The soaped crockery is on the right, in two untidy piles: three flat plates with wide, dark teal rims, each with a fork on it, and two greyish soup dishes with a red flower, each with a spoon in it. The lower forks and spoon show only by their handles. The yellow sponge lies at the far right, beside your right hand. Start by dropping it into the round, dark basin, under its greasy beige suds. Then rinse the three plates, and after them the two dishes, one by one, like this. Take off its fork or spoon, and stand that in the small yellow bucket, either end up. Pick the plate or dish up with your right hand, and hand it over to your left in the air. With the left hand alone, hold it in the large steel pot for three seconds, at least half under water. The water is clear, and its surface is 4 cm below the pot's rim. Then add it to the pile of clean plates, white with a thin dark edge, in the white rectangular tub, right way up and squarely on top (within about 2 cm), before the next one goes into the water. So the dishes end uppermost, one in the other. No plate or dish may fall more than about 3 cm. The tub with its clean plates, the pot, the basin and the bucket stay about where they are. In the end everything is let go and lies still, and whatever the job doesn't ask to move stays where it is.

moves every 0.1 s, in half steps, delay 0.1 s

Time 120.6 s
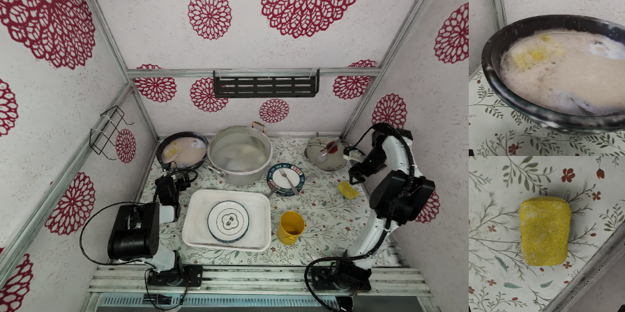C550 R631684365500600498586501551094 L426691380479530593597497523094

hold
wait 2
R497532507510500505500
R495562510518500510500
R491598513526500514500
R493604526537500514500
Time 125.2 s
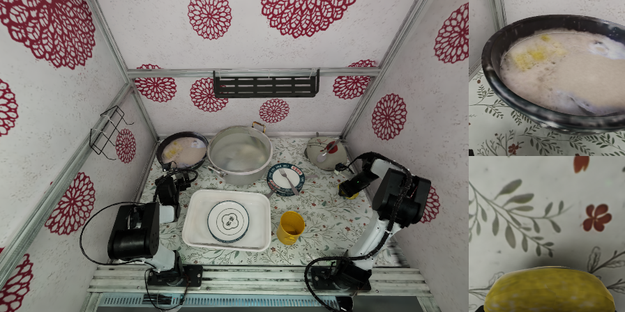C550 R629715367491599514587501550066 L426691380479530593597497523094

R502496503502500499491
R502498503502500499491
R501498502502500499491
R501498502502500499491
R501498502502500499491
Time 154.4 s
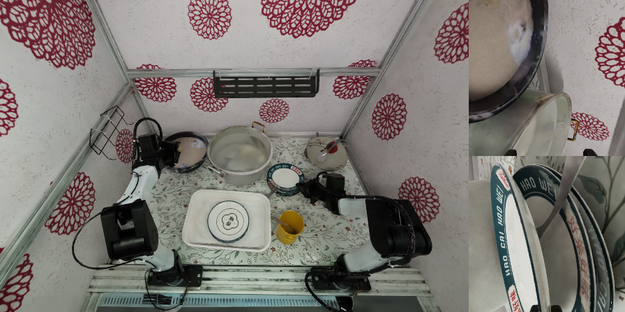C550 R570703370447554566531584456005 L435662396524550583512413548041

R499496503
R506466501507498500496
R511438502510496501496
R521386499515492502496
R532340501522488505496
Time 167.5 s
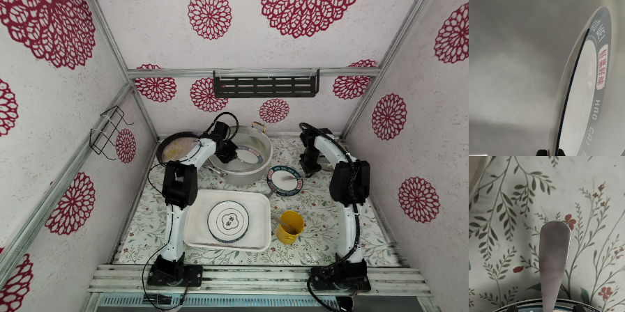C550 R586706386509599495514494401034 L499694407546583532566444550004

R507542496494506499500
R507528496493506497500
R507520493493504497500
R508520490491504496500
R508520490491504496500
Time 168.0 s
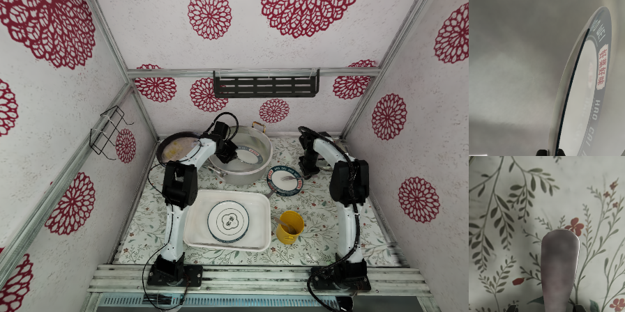C550 R586709387509600497513496401034 L499694407546583532566444550004

R509520487491504496500
R509518487491502496500
R508510490493502497500
R506504491493502497500
R506500494
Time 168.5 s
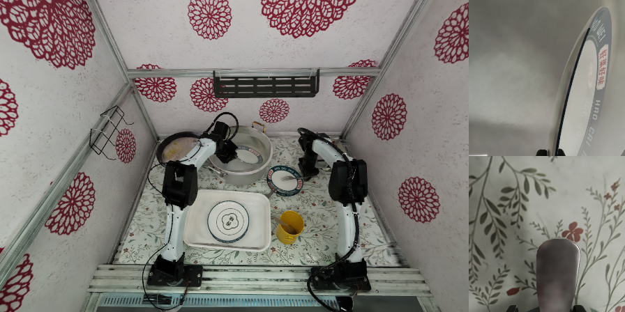C550 R586712386509599493511492401034 L499693407546583533566444550004

R505498497
R504496500
R504496502
R502496503
R499496503
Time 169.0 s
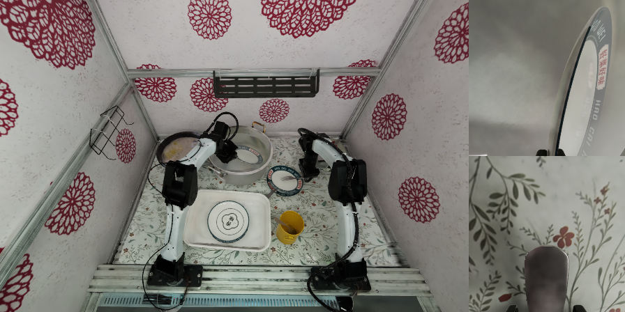C550 R587712385510599491511490401034 L499693407546583533566444550004

hold
hold
hold
R498500501501498502467 L496472498503502498497
R500500500500498500467 L492444495504502495497
R498500501500498500486 L486398490509504492497
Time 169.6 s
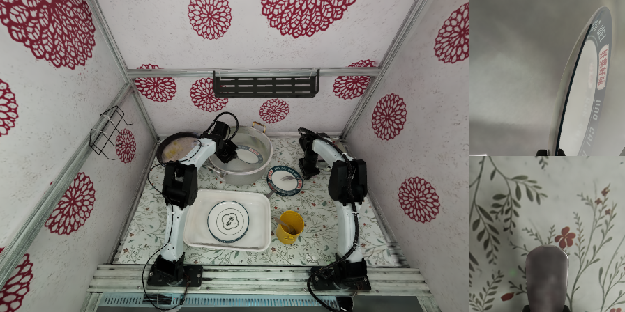C550 R587712385510599492511491401015 L499692407547582533566443549004

R498500501501500502486 L482362483512506490497
R500500500500500500486 L476336470514508489497
L466332462516508488497
L453376419508516490497
L446426378501522494497
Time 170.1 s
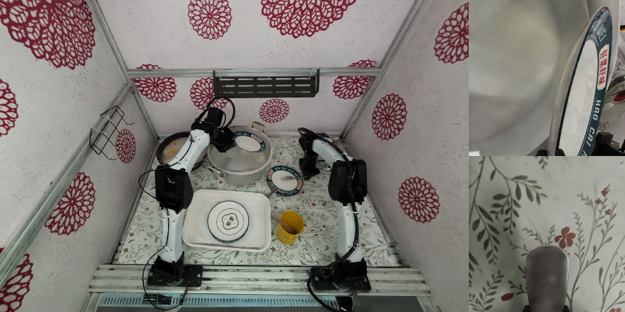C550 R587712385510599492511491401015 L497663404555574540562432539004

R499464503503498501490 L444476346494530499497
R499428506 L448500336494534502497
R487386494516478506490 L452510339496536500497
R476362473528456511490 L453512340497536499497
R463368443539434513490 L454514338497536499497
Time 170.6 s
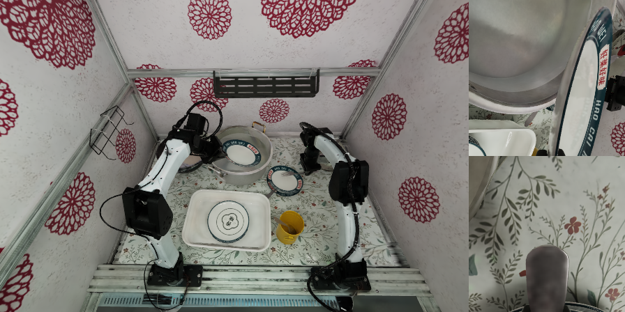C550 R587701385509599497517495402015 L486658373561574529568433529004

R451370446555420519490 L454518335496536498497
R438384462565408525490 L456534334497536495497
R429398474568402525490 L456548334494536494497
R425406479570400524490 L461574345495534492497
R424406477573400525490 L468592357495532489497
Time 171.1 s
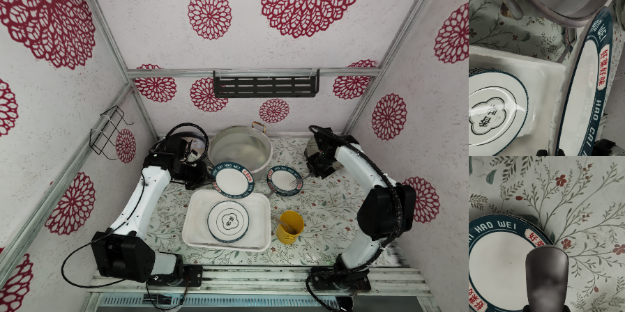C550 R580680370492596527559526424015 L476662343566573520571432515004

R422400474575398525490 L478610384495526489497
R423394473575398525490 L487616409495522489497
R424392470579398523490 L497602447498516489497
R427394463581400522490 L504586476501512490497
R424398456582400521490 L506550494504508491497
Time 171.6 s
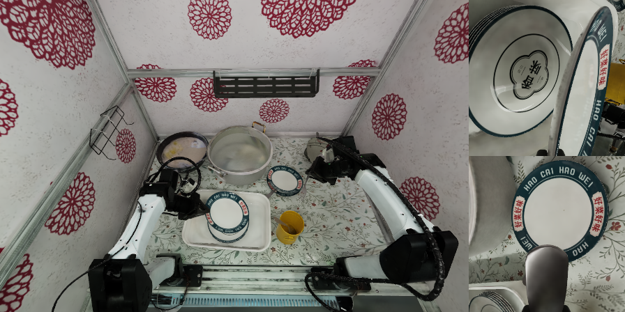C550 R569664360459579546582554481015 L472683327569572510571430510004

R424398451586400519490 L506524498504504491497
R426404450592404515490 L505512497499502491497
R428412446597406512490 L505512490495502492497
R431422440602414508490 L505514485490502492497
R433424436609418507490 L505514482488502493497
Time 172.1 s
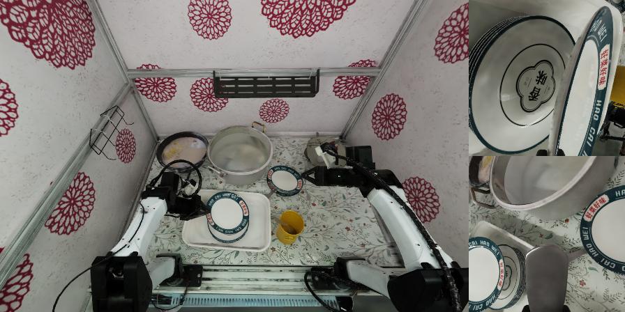C550 R559653349430554546571552547015 L472684329570570514571429505004

R432436420601430507490 L504512483488502493497
R429442408594438506490 L503508486492502495497
R430454398580448506490 L502504489493500497497
R434460397569456508490 L502502492
R457504428551468506490 L501500494
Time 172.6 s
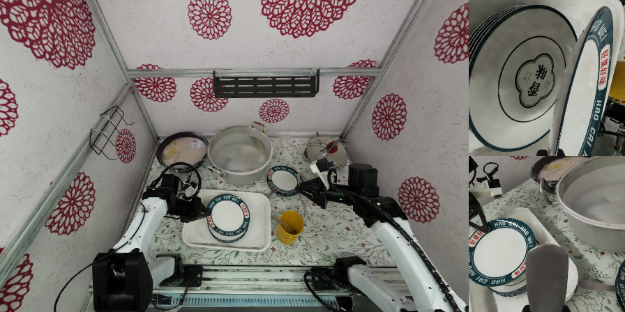C550 R548649331415534540549521585015 L473686327572569511569428507004

R475546457536478501490
R492580484525488498490
R496596493518490495490
R498592497521490496490
R497586499524490497490
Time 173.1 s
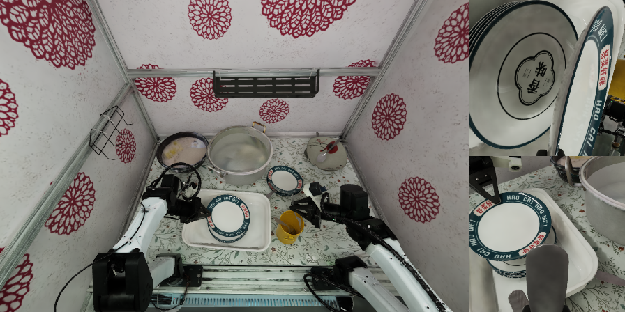C550 R547669324414536536543515589015 L473686326572569510568428508004

R499570503525492498490
R498558504525492498490
R495520508524492501490
R494494509524494504490
R492476510522494505490
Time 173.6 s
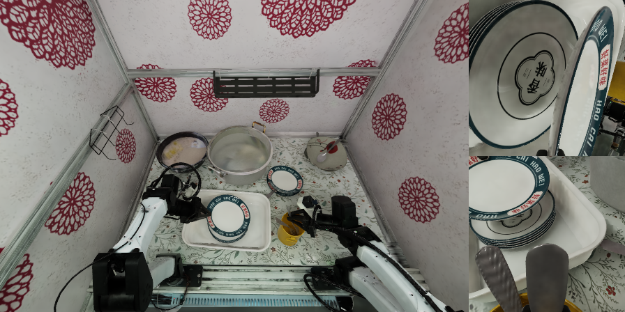C550 R548683323415539535542512590015 L473686326572569510568427508004

R493478504520494506490
R492480503518494505490
R494482502515494505490
R493484500512494504490
R493488497509494504490
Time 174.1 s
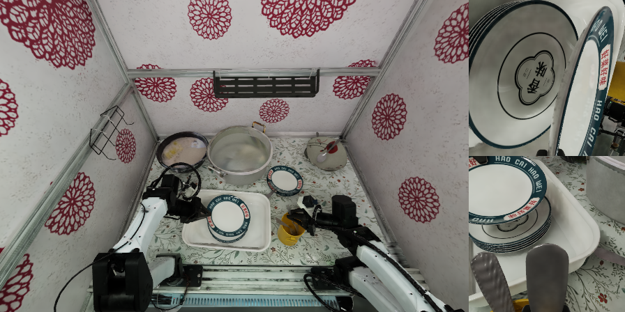C550 R547682324414537536541507591015 L473686326572569510568427508004

R495492496505496504490
R498496497
R498498497
hold
hold
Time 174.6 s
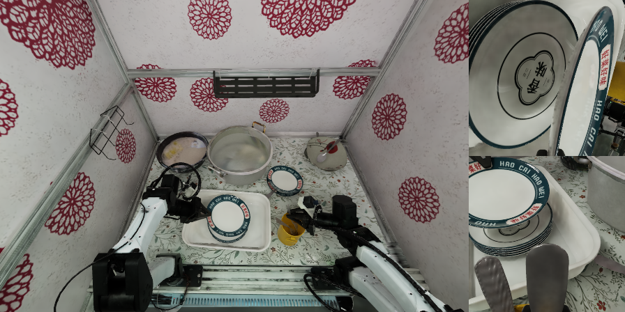C550 R547681324413534536540505592015 L473685326572569510568427508004

hold
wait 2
R500502500497500499518 L495520503
R500502500497500499518 L491538508501500502497
R500500500500500500515 L488558510
R500500500 L486568516502502503497
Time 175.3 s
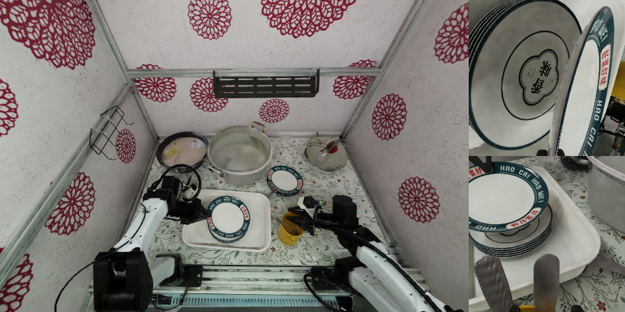C550 R547681324413534536540505592031 L472690326572569509568428510004

L489556516505502504497
L494540516508502505497
R519482493 L492524514508502505497
R537464484 L491518513506500506497
R564436481494504502500 L491516508502500506497
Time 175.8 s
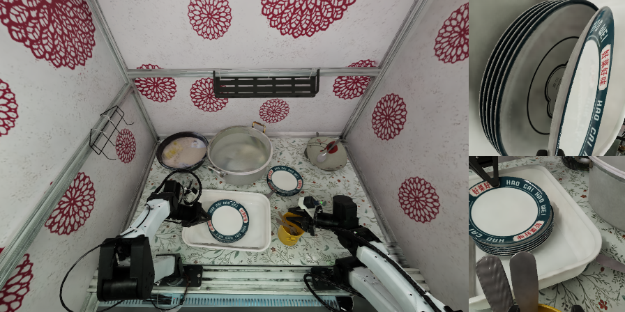C550 R550681324414535537542506591031 L471697327571569509569428509004

R575410476489504505500 L490518504500500507497
R563418495459516514500 L489514502499500506514
R542444511433528526500 L489510502500500504509
R520468528415538535500 L487510501497500518509
R521470548410550538500 L485514498494500532500
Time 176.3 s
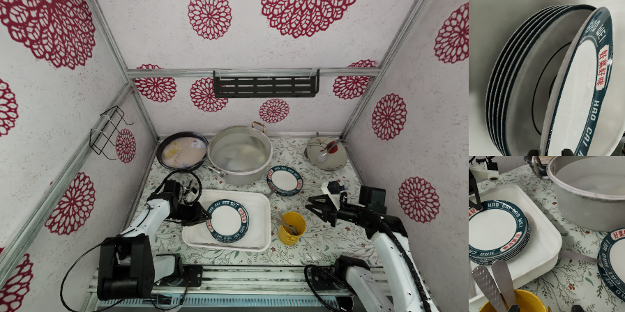C550 R562664329418536545555525580031 L471697327570571510570429508014

R529484567411560540500 L475514497492500548506
R533500578413566541500 L467508500493500559505
R534532580416570544500 L443466500496496538513
R535550582422572545500 L424430496498494515511
R533584578429574548496 L419408492500494496516
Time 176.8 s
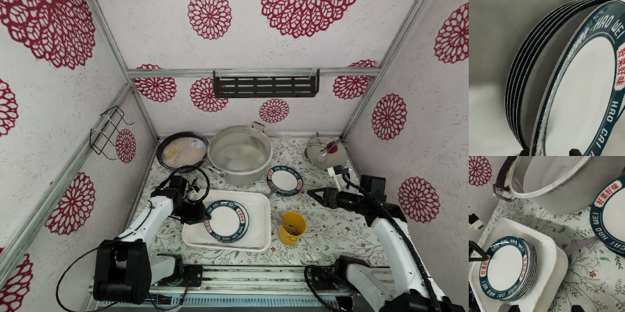C550 R568667342426542553562574528031 L465693328555583509582444510029

R534606576433576552500 L435404480499504487511
R535620577441578552500 L472440468494512487506
R538620582448580552500 L495472465491514489500
R535596582462572545500 L506498468490512495500
R534568580474566538500 L504502481492508498500
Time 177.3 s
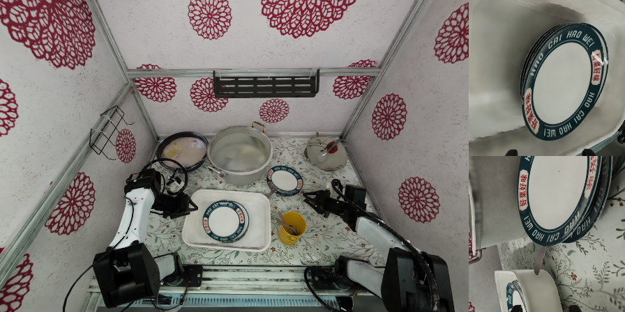C550 R573698350437550560532587462028 L457681328560579512579439509040

R527518568495546522500 L501504487493506500500
R520486554508528509500 L499504491493504500500
R514474536515516502500 L498504494496504500500
R510482522511510498500
R507492515507506496500
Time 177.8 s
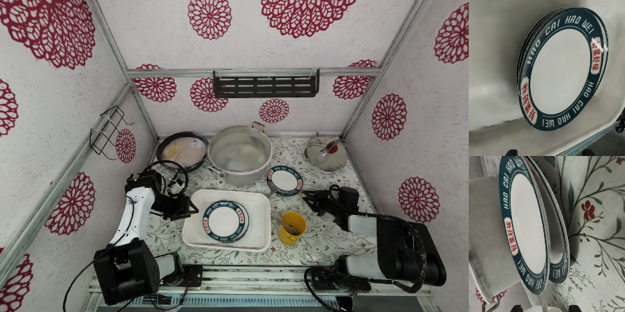C550 R576701357444546569514588454028 L458681326561579508578438508040

R506498510504504495500
R504498507504502495500
R503500505 L497500502
hold
hold
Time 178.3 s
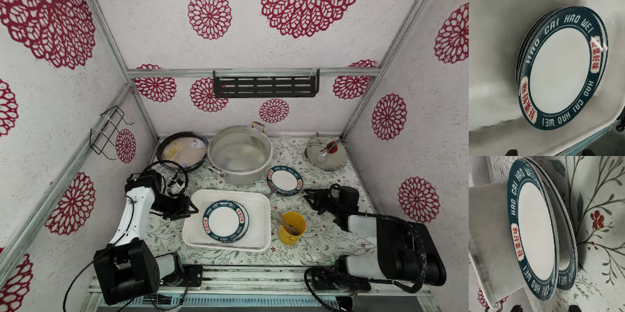C550 R576700358446545571515588455028 L458681326561579508578438508040

hold
hold
hold
hold
hold
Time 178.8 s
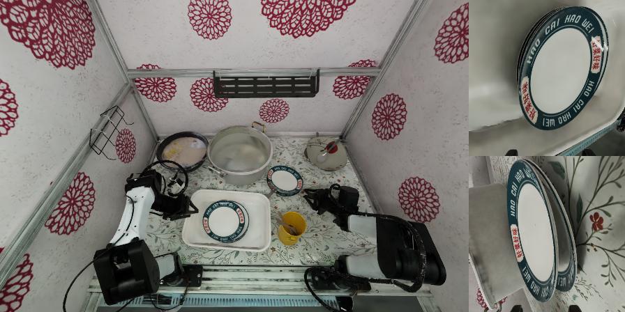C550 R577701358446545571515588455028 L457681326561579508579439508040

hold
L502520499496496517488
L502538496492492531488
L504568495488486555475
L500592493486478571481
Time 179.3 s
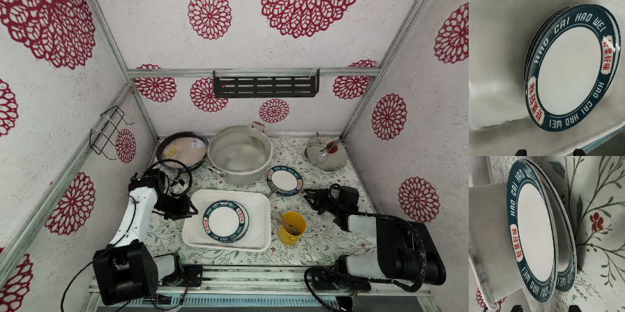C550 R577701358446545571516588456028 L459685325551586505586449508019

L494604499488472567487
L486602511495468555500
L482582521502470537500
L486566523504476521500
L490538521508484512500
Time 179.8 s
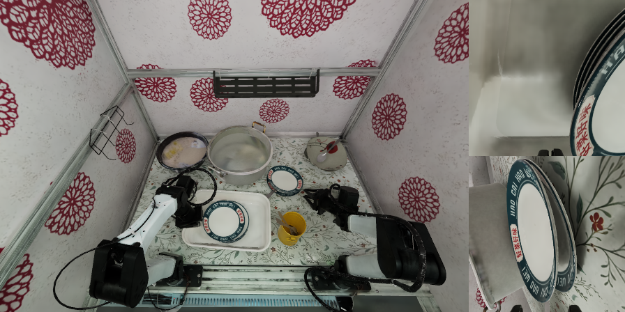C550 R577701358446545571516588456028 L459702322521598499596479518002

L495522515508490505500
L499512510507494503500
L499512503
L500510500
L499510498
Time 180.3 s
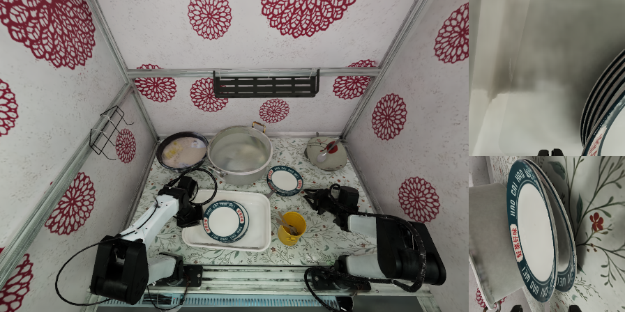C550 R577701358446545571516588456028 L459704324520598502596480521002

L499508498
hold
hold
hold
hold
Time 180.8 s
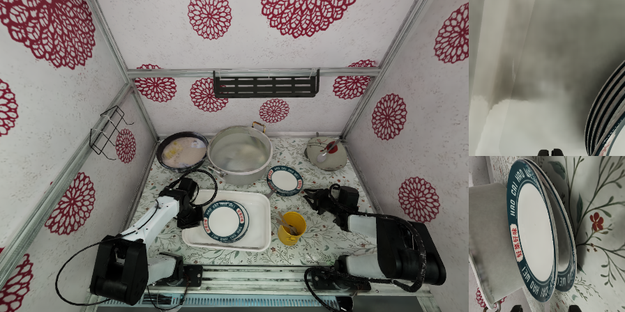C550 R576701358446545571516588456028 L459705324519598503596481522002

hold
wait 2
L507500500
L513498501
L522498505
L529498508
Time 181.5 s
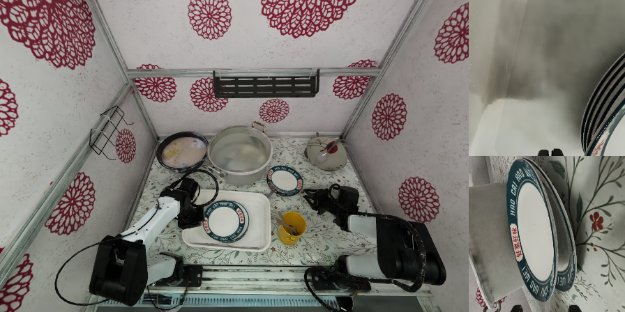C550 R576701358446546571516588455028 L461705324519598503596481520002

L528498511
L526498514
L515494516
L512492519
L506492517
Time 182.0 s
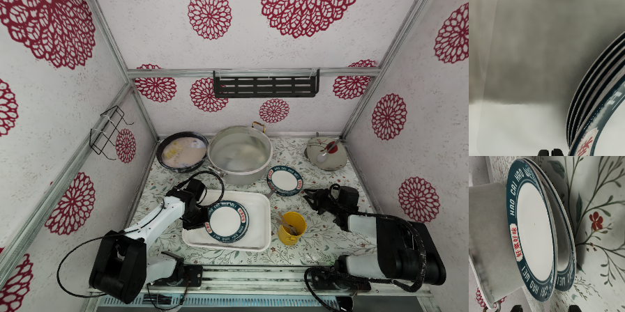C550 R576701358446546571516588455028 L464706323518598502596482521002

L506492517
L495478515502500496505
L484464512504500495505
L472420508509508466523
L463380502513518435523
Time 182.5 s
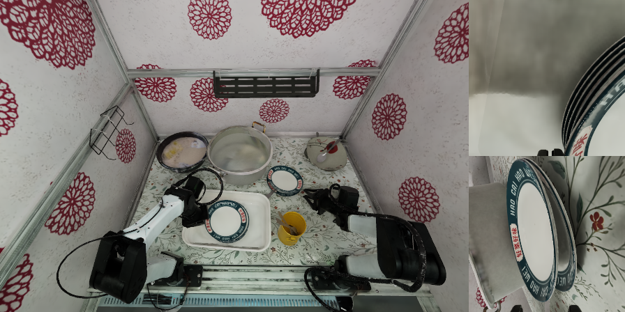C550 R576701358446545571516588455028 L462702326521598505595478522013

L471370495515524424526
L493378485517536423515
L521424473510538441508
L531456471503530460500
L530476476501520476500
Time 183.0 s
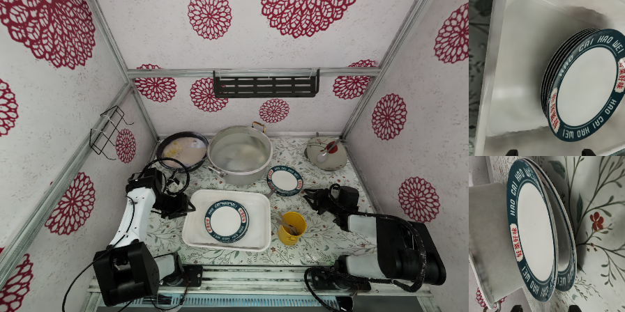C550 R576701358446545571516588455028 L454684328554584511583445513039

L522482486501512483500
L516484492501508487500
L513486494501504490500
L510490496500502493500
L504492500
